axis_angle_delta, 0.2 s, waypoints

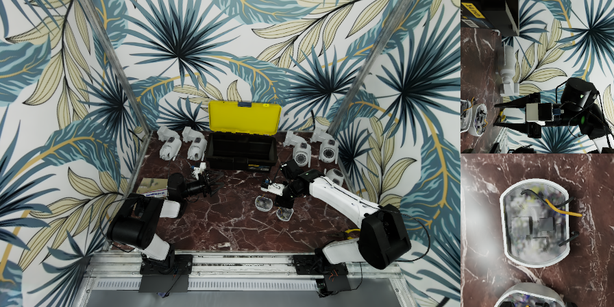R 236 -156 89, 9 28 -96, 92 -38 -2, 33. L 289 95 177, 34 -94 0, 0 0 100, 80. Camera -125 58 884, 62 0 -79, 0 -100 0

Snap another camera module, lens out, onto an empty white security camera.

right position: 0.5 1.5 1.1; rotation: 0.42 -0.40 0.81 4.4; gripper: 3.4
left position: 0.0 0.0 0.0; rotation: 0.21 -0.95 0.22 0.4; gripper: 8.0
